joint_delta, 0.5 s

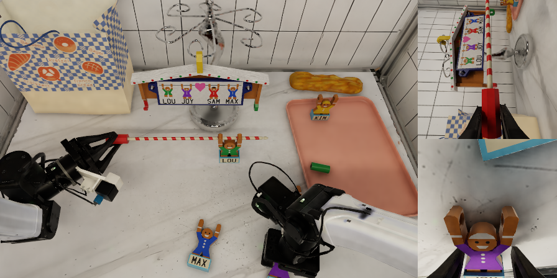R joints 39 87 43 -52 -8 54, 139 -161 19, -17 4 -99, -26 -97 0, 56. L joints 6 102 25 77 54 87, 374 206 154, 67 -74 0, -4 -4 -100, 20. Camera 4 5 714, 56 -1 -83, -1 -100 1

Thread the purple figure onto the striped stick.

R503504499510500506501 L500500500500500500480
